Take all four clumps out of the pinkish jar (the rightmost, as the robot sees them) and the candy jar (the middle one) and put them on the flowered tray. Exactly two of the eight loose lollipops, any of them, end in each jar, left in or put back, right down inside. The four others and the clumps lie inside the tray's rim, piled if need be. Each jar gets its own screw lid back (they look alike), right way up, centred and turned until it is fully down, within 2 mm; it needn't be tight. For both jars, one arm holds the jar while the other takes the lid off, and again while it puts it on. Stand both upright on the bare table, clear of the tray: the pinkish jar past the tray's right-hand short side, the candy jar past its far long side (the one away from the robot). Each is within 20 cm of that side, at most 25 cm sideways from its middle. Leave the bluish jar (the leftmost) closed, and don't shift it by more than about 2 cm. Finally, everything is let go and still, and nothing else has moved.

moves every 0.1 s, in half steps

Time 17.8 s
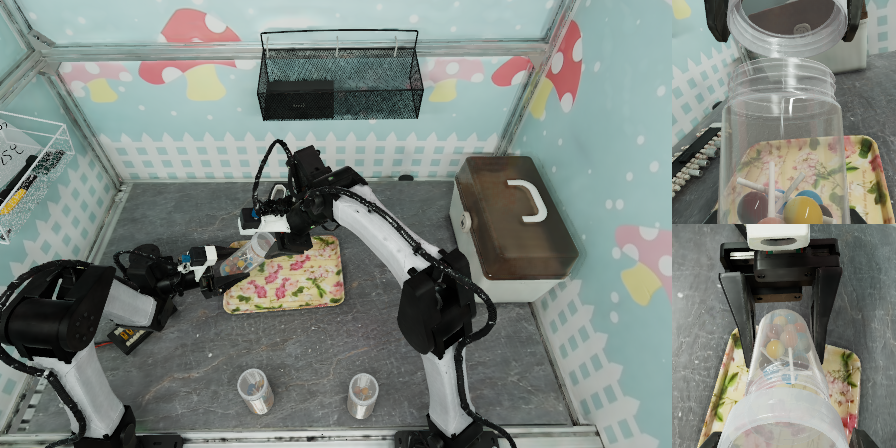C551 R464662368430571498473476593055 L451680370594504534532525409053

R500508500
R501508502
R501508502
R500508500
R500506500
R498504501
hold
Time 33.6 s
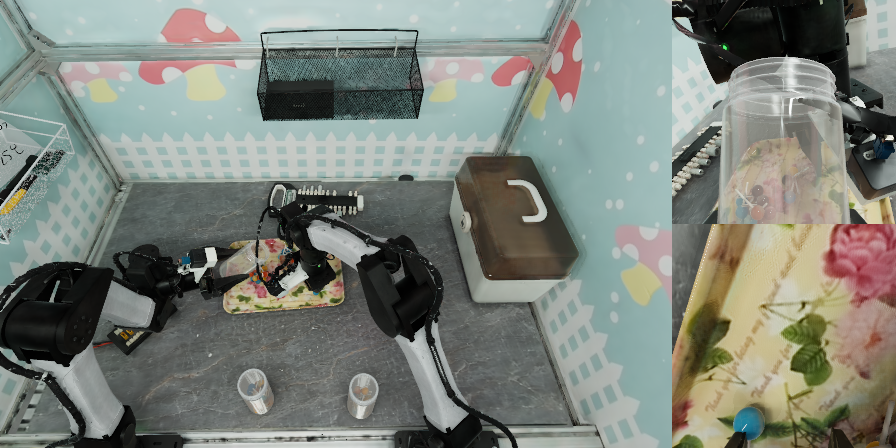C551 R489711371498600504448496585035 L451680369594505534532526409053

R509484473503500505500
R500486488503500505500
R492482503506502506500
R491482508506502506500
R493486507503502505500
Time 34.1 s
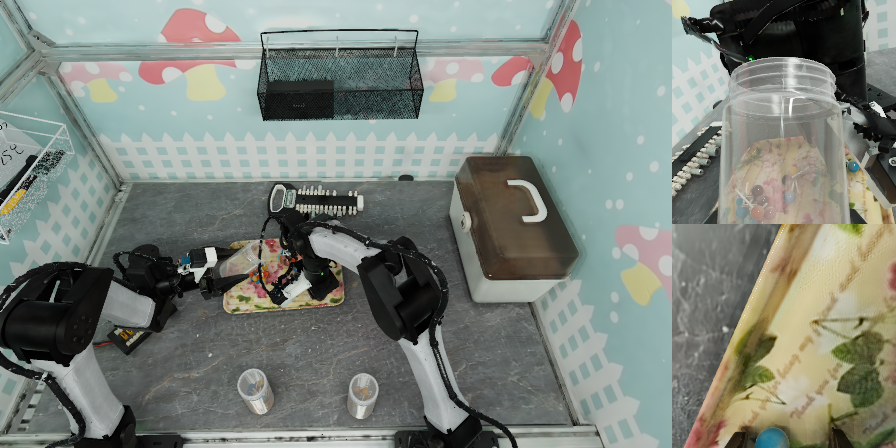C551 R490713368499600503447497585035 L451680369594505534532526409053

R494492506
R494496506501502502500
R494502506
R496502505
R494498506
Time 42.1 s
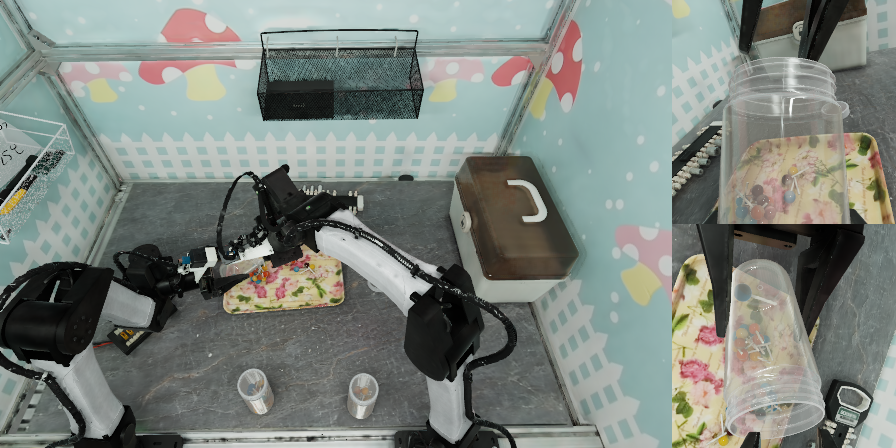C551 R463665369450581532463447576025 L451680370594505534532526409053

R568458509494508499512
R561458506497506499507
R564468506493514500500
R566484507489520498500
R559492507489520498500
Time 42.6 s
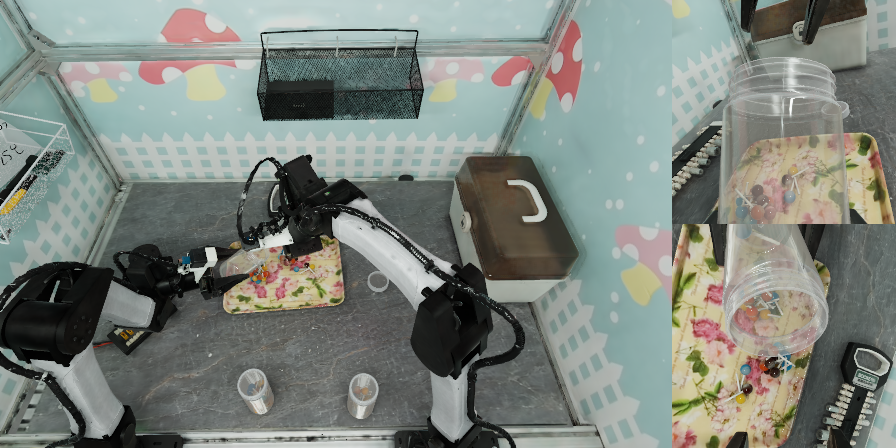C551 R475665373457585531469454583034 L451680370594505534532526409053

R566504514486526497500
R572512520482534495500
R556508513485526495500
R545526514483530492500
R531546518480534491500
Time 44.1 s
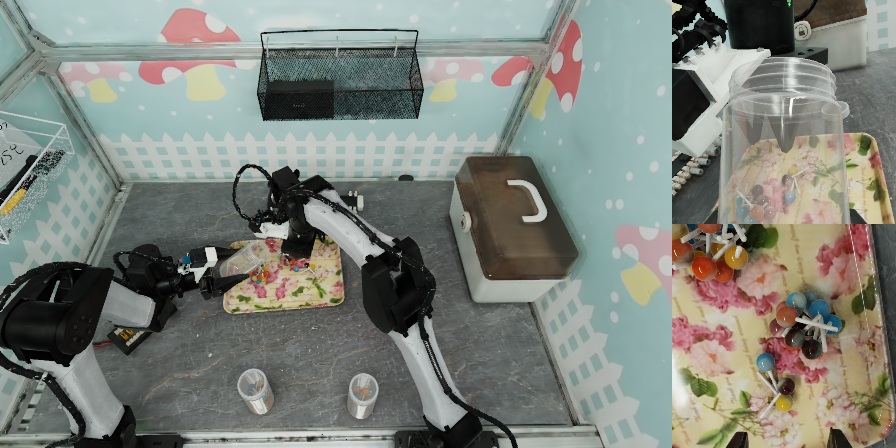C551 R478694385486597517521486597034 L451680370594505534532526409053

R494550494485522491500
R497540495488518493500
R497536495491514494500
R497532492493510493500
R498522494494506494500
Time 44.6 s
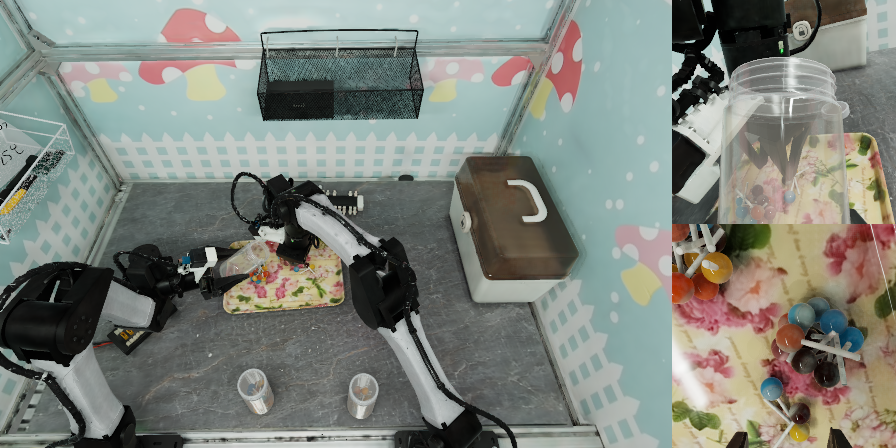C551 R476701386490599513531491595034 L451680370594505534532526409053

R498518494497504495500
R503520493
R505522492
R505528492
R505530492
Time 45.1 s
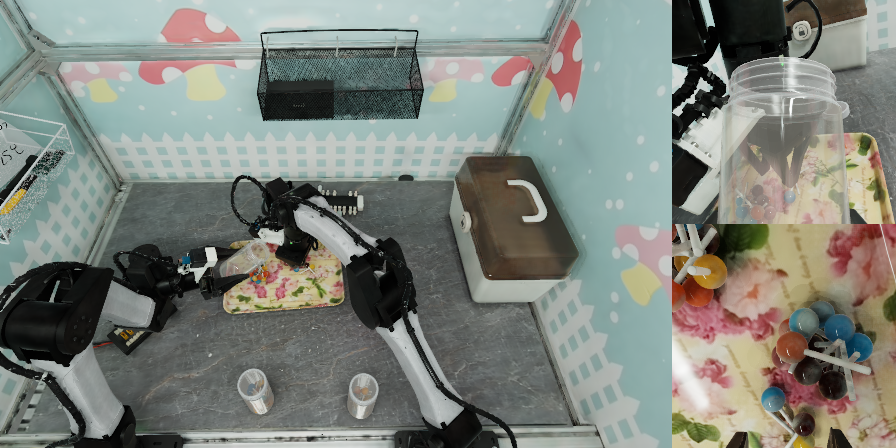C551 R476704386491599512533492594034 L451680370594505534532526409053

R501522494
R500514496
R501512494
R503512493
R503512493
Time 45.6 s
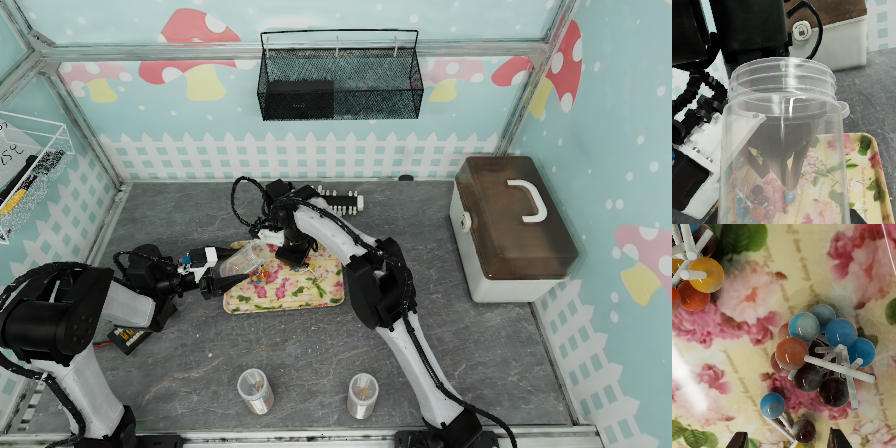C551 R476704386490599512533491594034 L451680370594505534532526409053

R505512492
R503510493
R502506496
hold
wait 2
R502510499
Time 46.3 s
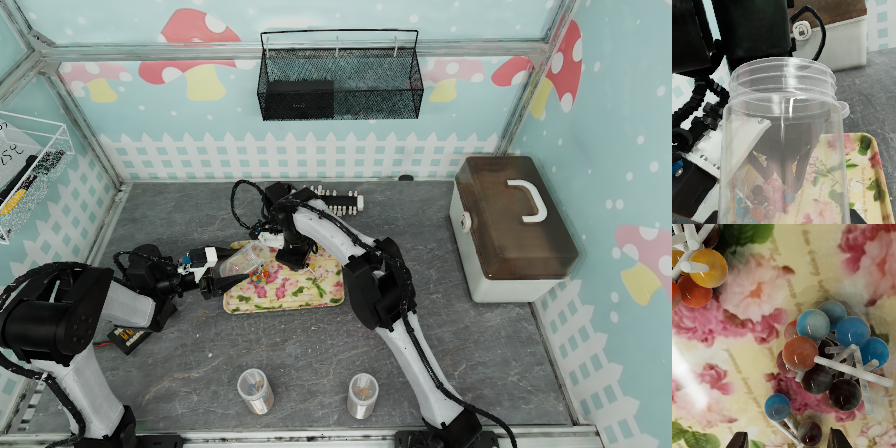C551 R476706385492599512532491594034 L451680370594505534532526409053

R500518500496500498500
R500524500
R498522501496500498500
R498518501
R497514502497500499500
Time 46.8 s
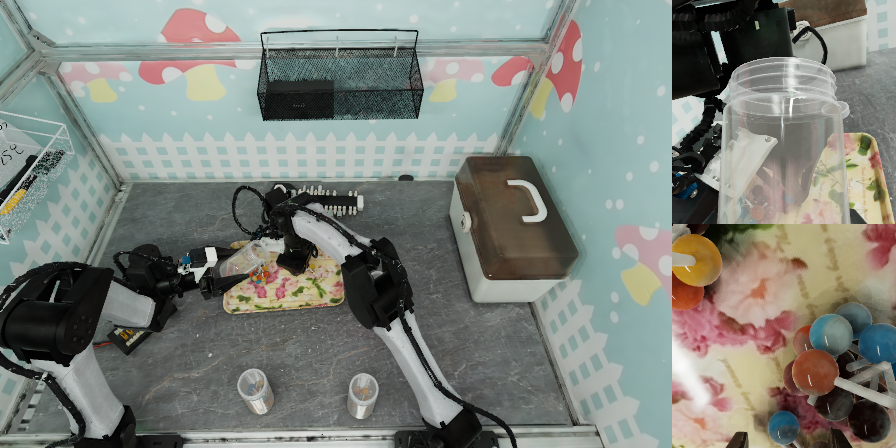C551 R477711384494599509532493595034 L451680370594505534532526409053

R496512505
R496514505497500499500
R496512505
R496504505
R497500502
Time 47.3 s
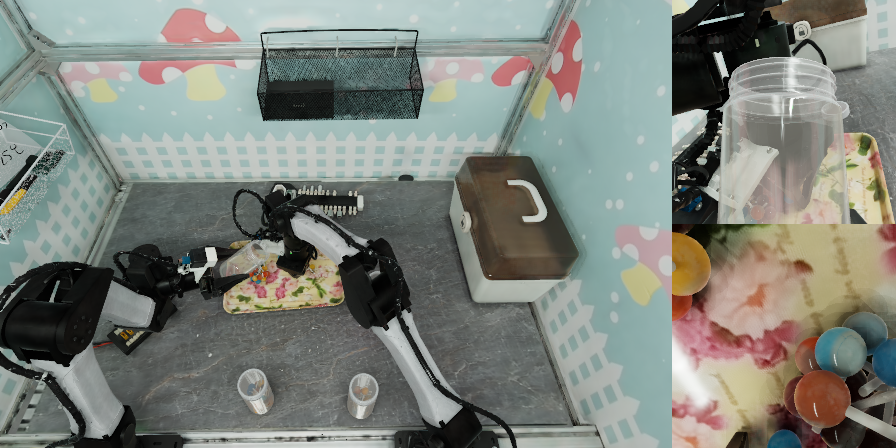C551 R477713385495600508532494595034 L451680370594505534532526409053

R497502502
R498500504
R498500504
R497500502
hold
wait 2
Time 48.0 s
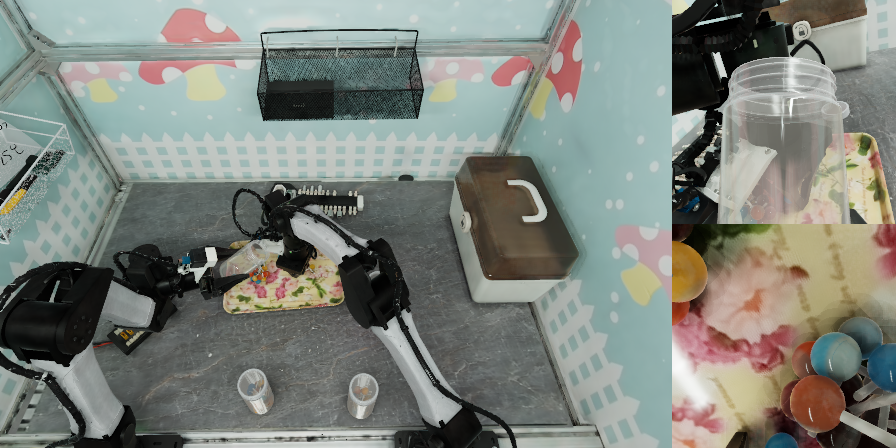C551 R476713385495600508532494595034 L451680370594505534532526409053

hold
hold
R500500500500500500474
R500502500500500500474
R500500500500500500487
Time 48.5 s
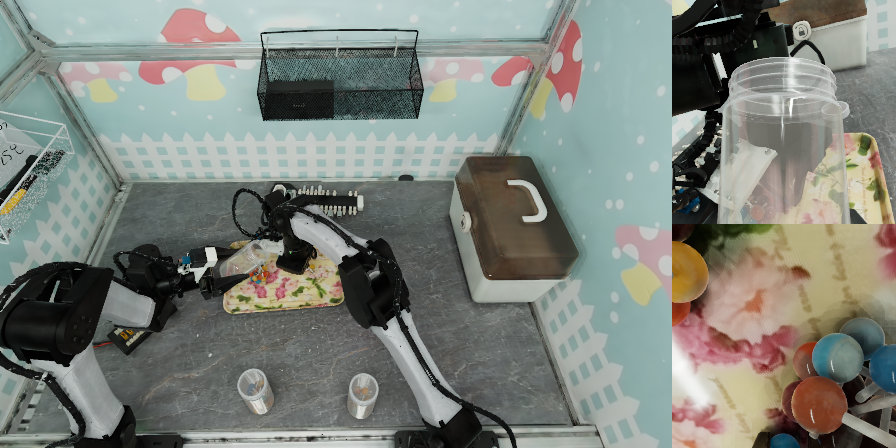C551 R476713385495600508532494595013 L451680370594505534532526409053

hold
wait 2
R500486500500500500504
R500470500
R506434498503496501500
R513404491504492502500
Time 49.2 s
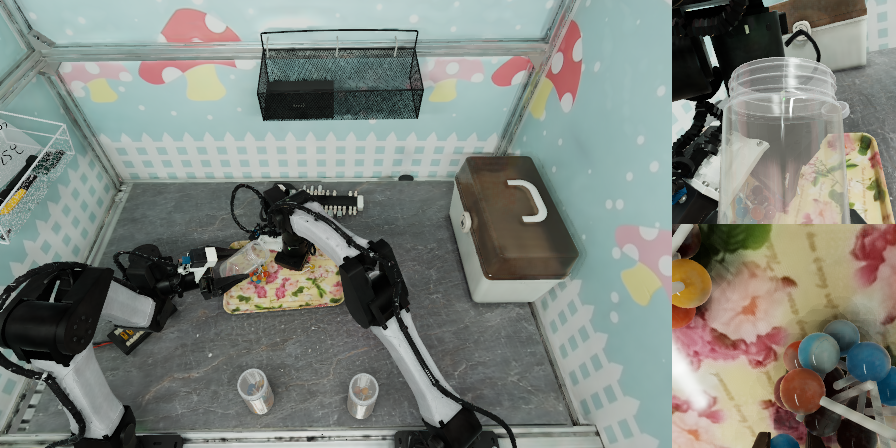C551 R476710386494599509532494595013 L451680370594505534532526409053

R533380481511480502500
R547350474519468507500
R537364481520472509500
R537356490528468513500
R544370491528464513500
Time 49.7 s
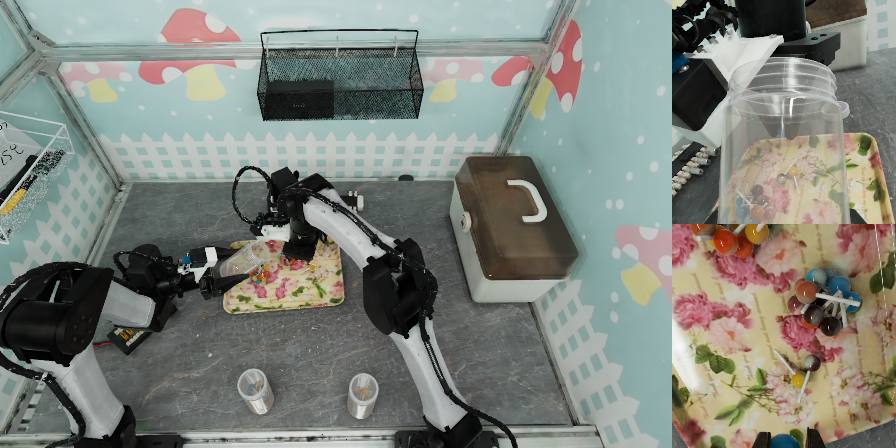C551 R483688380489598515516486598013 L451680370594505534532526409053

R549376476527458509500
R540358477532454513500
R501358473535452518500
R471372466534450516500
R446402464529454515500
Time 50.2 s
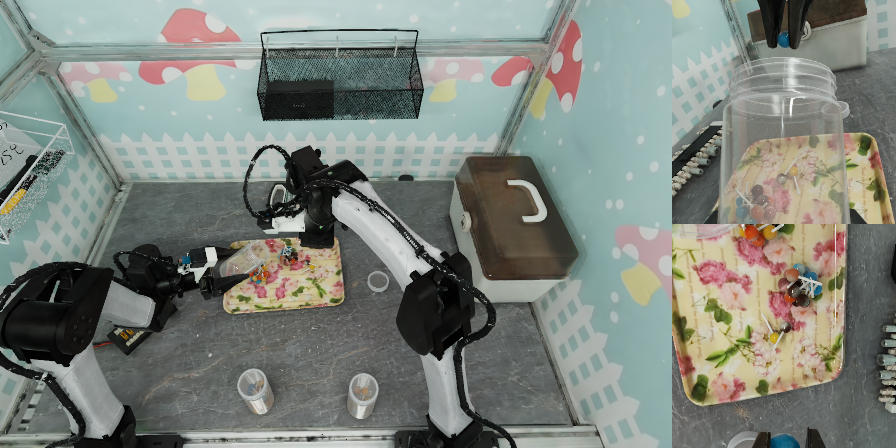C551 R486668377478594527495471596013 L451680370594505534532526409053

R427424461525458513500
R426428467525464513500
R446434480522476512500
R454444487519480511500
R459456491517484511500
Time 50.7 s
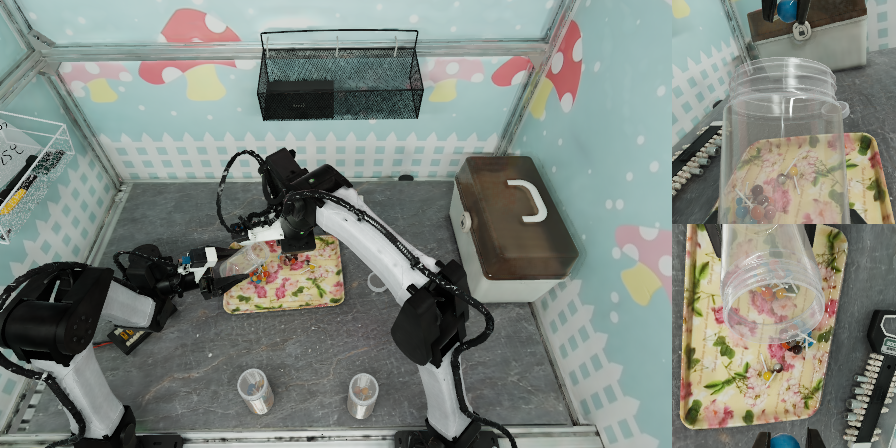C551 R474662371470591530478463590013 L451680370594505534532526409053

R459462491517486511500
R460468493515488509500
R466472496513490508500
R477474501512492507500
R482482505512496507500
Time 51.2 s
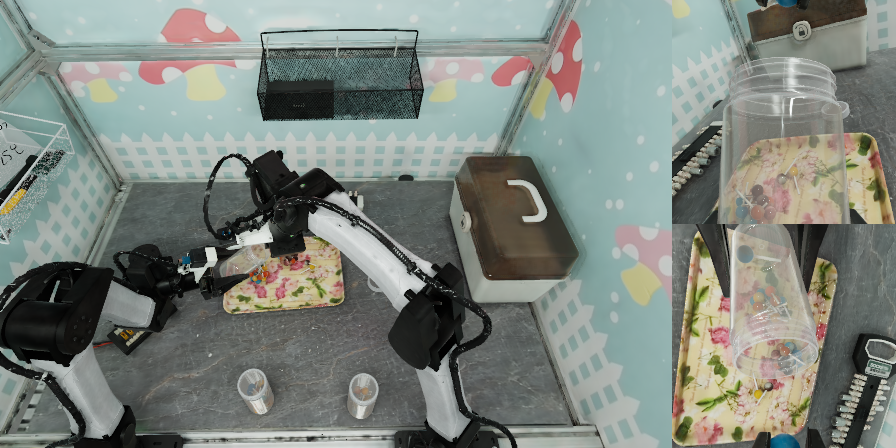C551 R468660369466589531474459588013 L451680370594505534532526409053

R483492506510496505500
R482498505508498505500
R485504503507498503500
R488506503506498501500
R493506504
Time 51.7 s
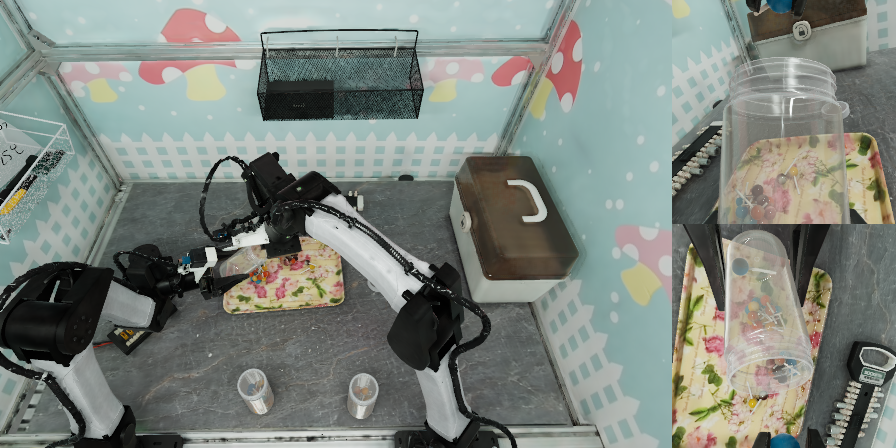C551 R466660369464588532473457586013 L451680370594505534532526409053

R493502504
R496500505
R498498504
hold
hold
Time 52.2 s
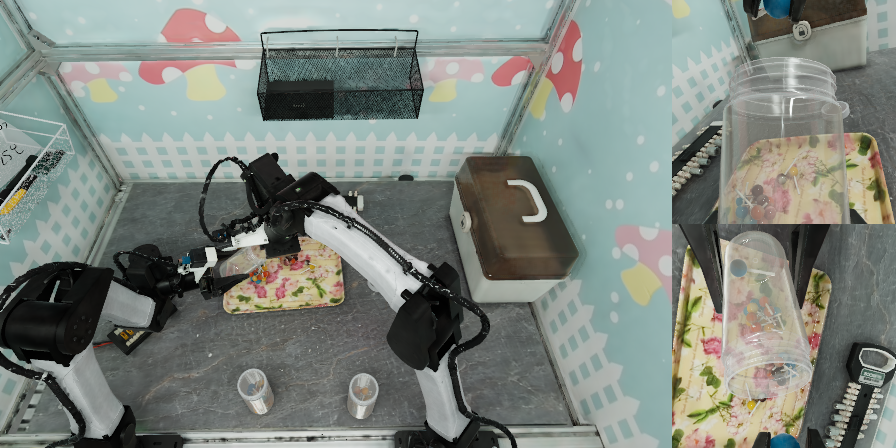C551 R466661369464587532474457586013 L451680370594505534532526409053

hold
R498494501
R498494501
R500494500
R502494499
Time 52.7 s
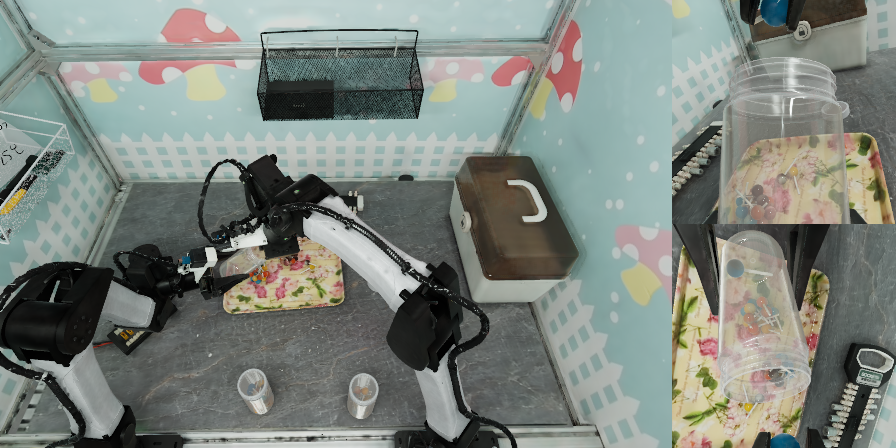C551 R465662369464587533473456586013 L451680370594505534532526409053

R502494499
R502492499
R502492499
R494502499
R487512499497498499500
R480522499
R476530499495496496500
R479530501495498496500
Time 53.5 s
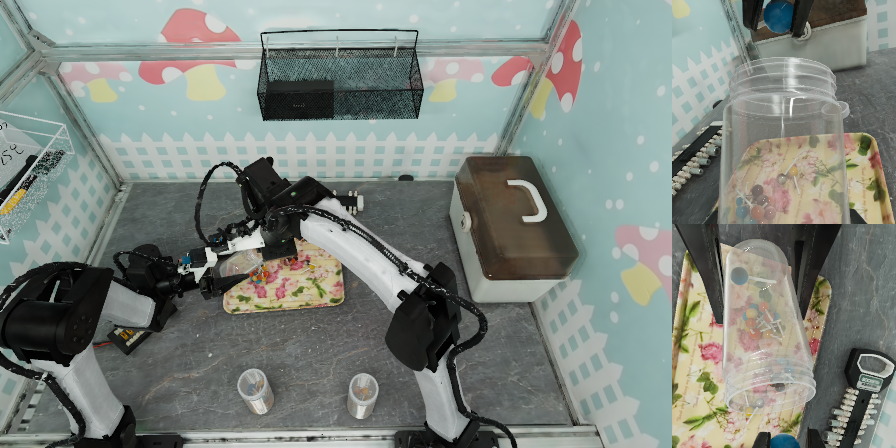C551 R463663369464587533472456585013 L451680370594505534532526409053

R484526505
R493516504497500499514
R493508504497500499510
R495506503497500499505
R495506503
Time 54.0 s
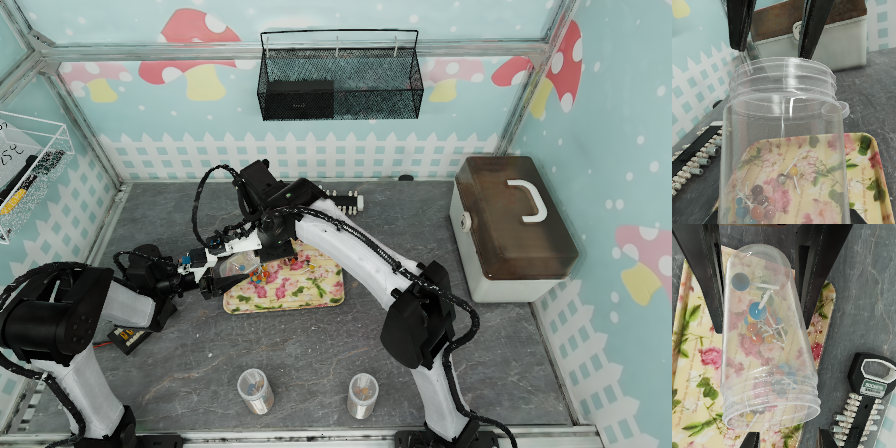C551 R462664369464587532471457585023 L451680370594505534532526409053

R497510502
R500512500
R502508499
hold
hold
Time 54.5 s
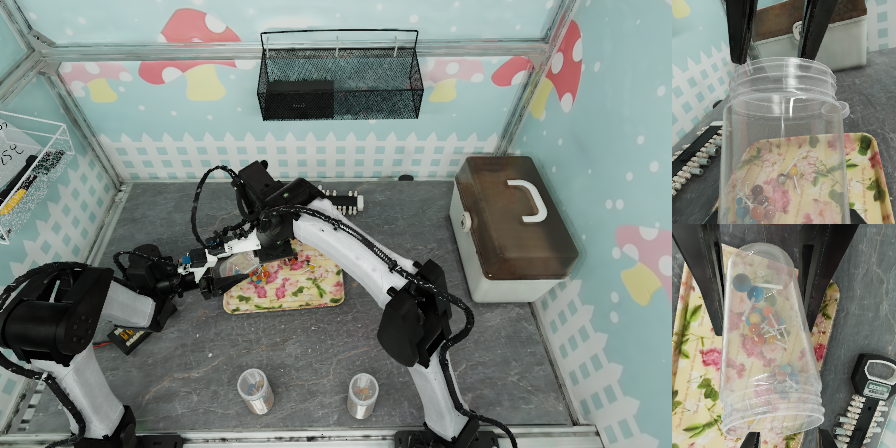C551 R462666369465588531471458586023 L451680370594505534532526409053

R511486498
R522476500
R548470500499500498540
R572464504498500497540
R565466501499500498540
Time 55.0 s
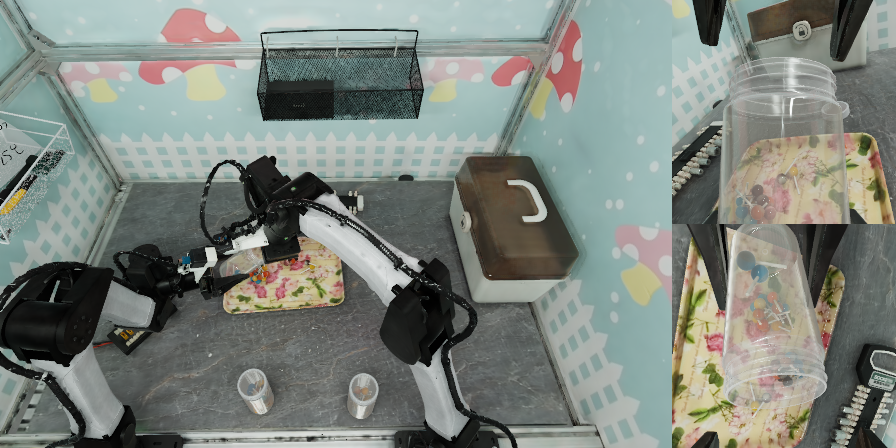C551 R467664371467590530471461587066 L451680370594505534532526409053

R570484498497498495521
R569510493493496493511
R577534493488496489500
R559526492492496491500
R561520499493496493500
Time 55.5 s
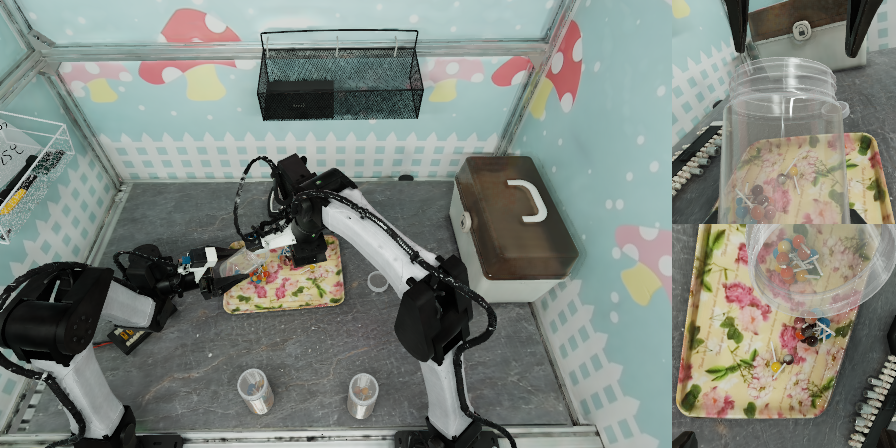C551 R481670372474594524469469590082 L451680370594505534532526409053

R563518497494496494500
R573524495492496491500
R559516495496496493500
R559518500496496493500
R563522497495494492500
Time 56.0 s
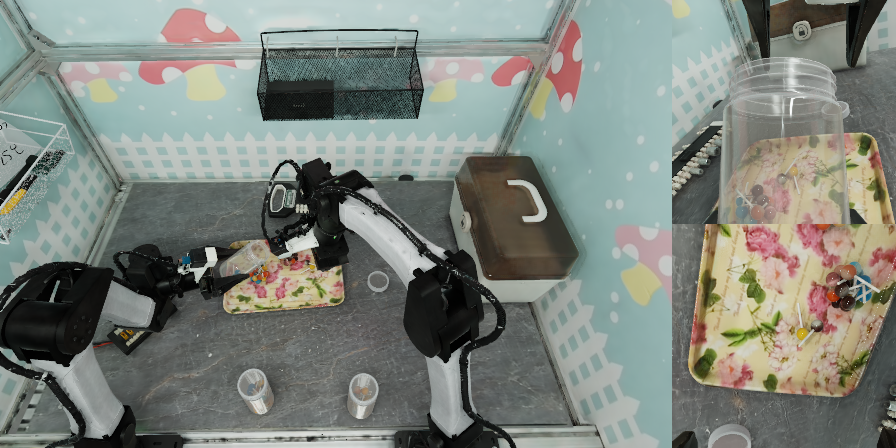C551 R492678373481597517467477592082 L451680370594505534532526409053

R573528498492494491500
R557518499496496493500
R559520500496496493500
R561526499495496492500
R573536498491496489500
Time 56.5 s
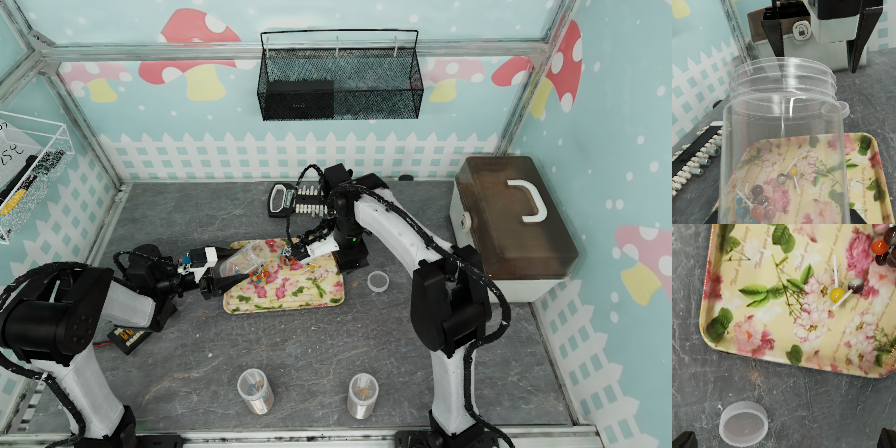C551 R506685375487599511466485593082 L451680370594505534532526409053

R558526498493496490500
R562532500492496488500
R565542498490494488500
R577556498486494483500
R565550498487496484500
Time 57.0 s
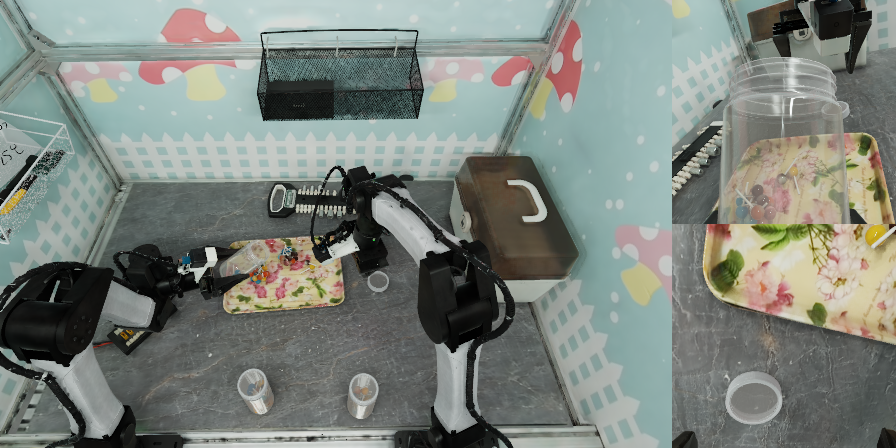C551 R516690377491599507465490593082 L451680370594505534532526409053

R560550497490496485500
R552546495491496487500
R548544493491496487500
R544542495490496488500
R543538493490498488500
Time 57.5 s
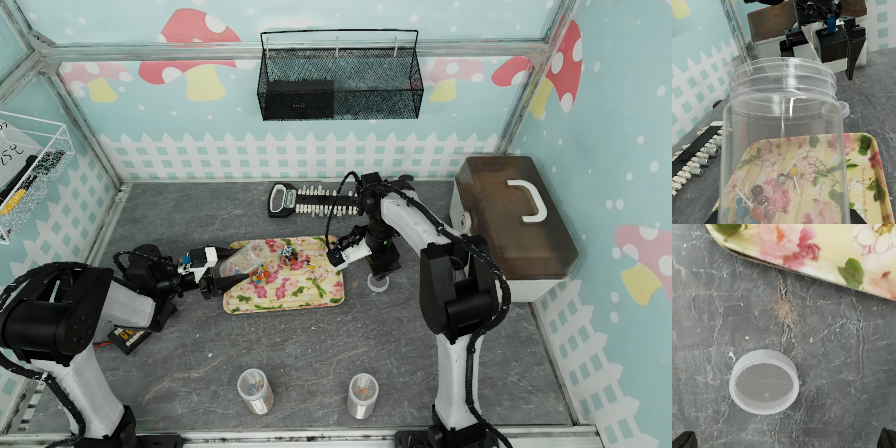C551 R524697378496600503465495593082 L451680370594505534532526409053

R538532492491496489500
R527528490493496490500
R520528487495496492500
R516532485496498493500
R515534486494498494500
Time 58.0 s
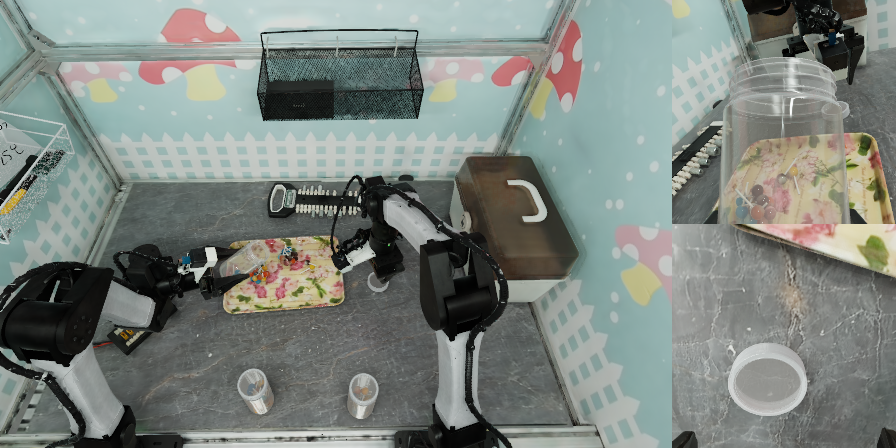C551 R526701379498600502464497593082 L451680370594505534532526409053

R516532487494498494500
R515524490496498493500
R516520487496500493500
R515516486494500494500
R515514486494500494500
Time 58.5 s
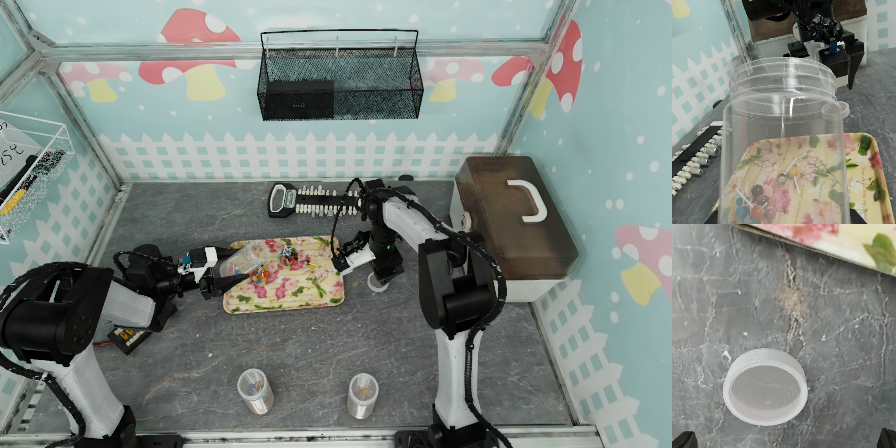C551 R526702379498600502463497593082 L451680370594505534532526409053

R514514484494500494500
R514514484494500494500
R513512487494500494500
R509506492
R506502494
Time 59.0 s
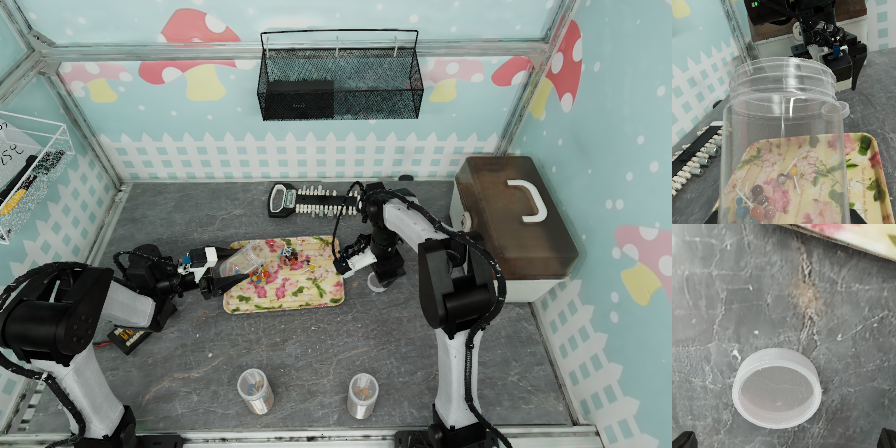C551 R528704378500600501464499593082 L451680370594505534532526409053

R503500493
R501500494
R501500494
hold
hold
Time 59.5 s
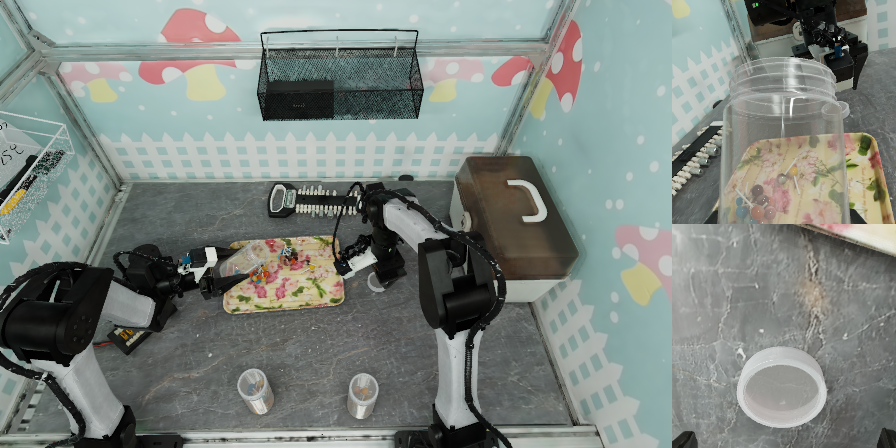C551 R528704377500600500463500593082 L451680370594505534532526409053

hold
hold
hold
R501516502503500501500
R501528502
R500528504506500501500
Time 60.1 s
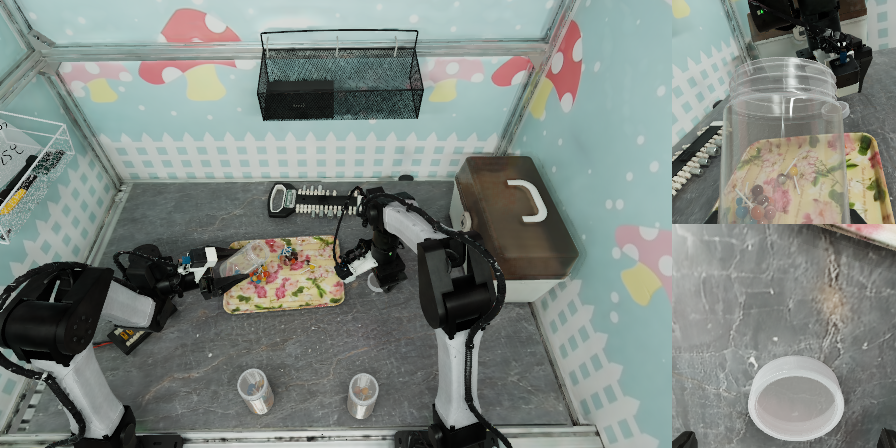C551 R529707375501600498463503593082 L451680370594505534532526409053

R500524514508500502500
R498522518509500503500
R498520518508500502500
R498520516507500503500
R498518516507500503500
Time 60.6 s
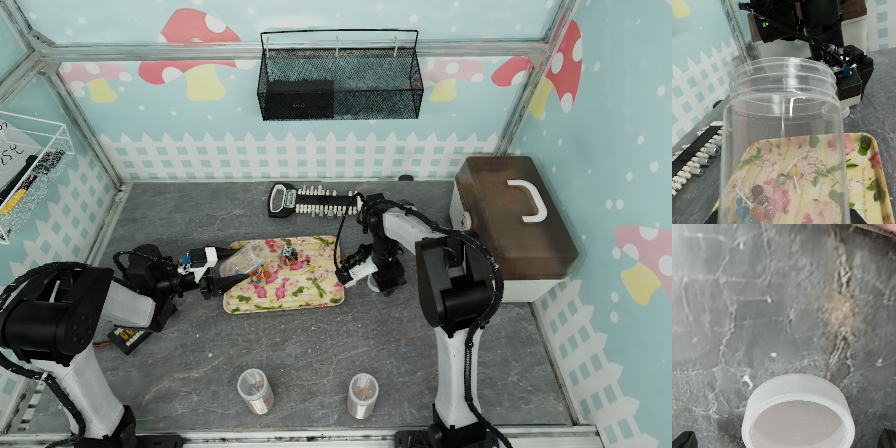C551 R529712376501600499463501593082 L451680370594505534532526409053

R497518514504500502492
R495518515503500501492
R494514513503500501495
R494506513
R494498516507500503500
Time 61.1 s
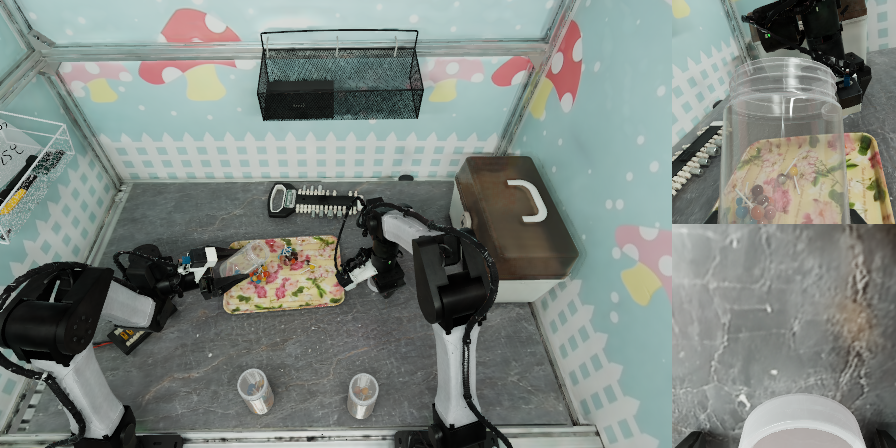C551 R529715375501600497463503593074 L451680370594505534532526409053

R494496516507500503500
R494496513507500503500
R495496510
R495496508
R496496505
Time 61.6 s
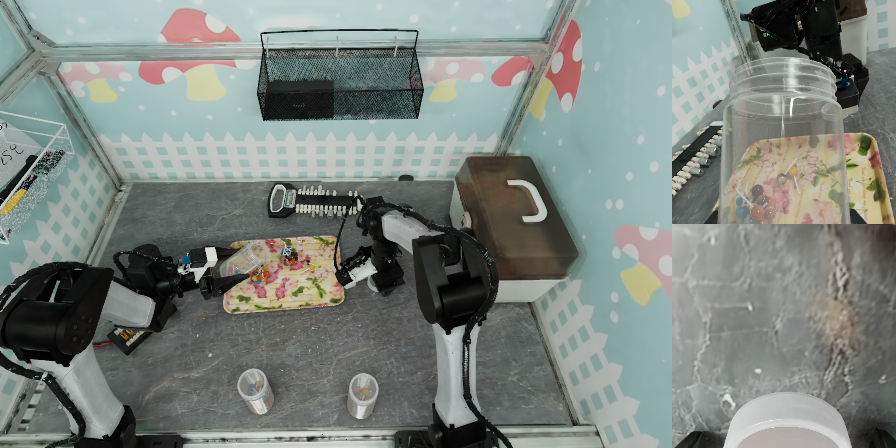C551 R529715377501600500463501593074 L451680370594505534532526409053

R497496502
hold
hold
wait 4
R500498500500500500471
R498498501500500500471
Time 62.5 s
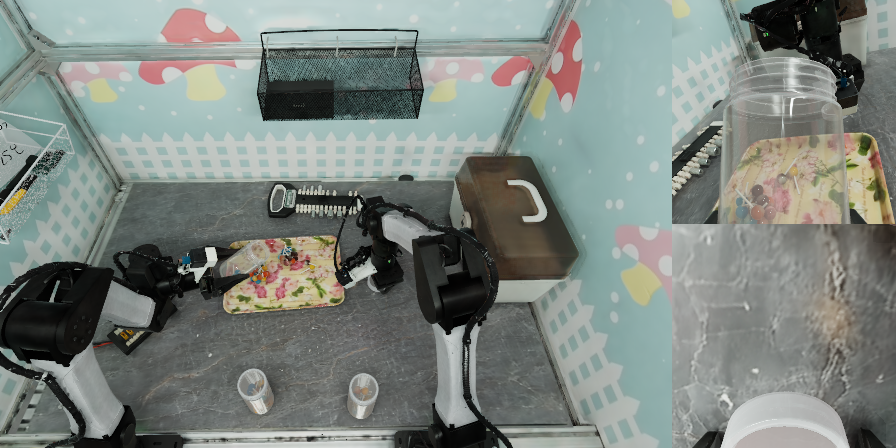C551 R529715377501600500463500593058 L451680370594505534532526409053

R500498500500500500485
R500498500500500500491
R500498500500500500491
R500498500500500500491
R500482500
R500468500
R484432498500500507490
